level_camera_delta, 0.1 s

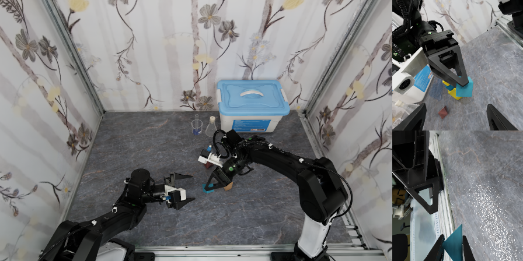R 47 755 353, -72 58 -39, 22 72 65, 20. L -20 736 338, 96 16 23, 10 58 -81, 75. Camera 905, 0 77 63, 100 0 0

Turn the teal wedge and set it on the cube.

R499484501488503501493 L501499497500502500501
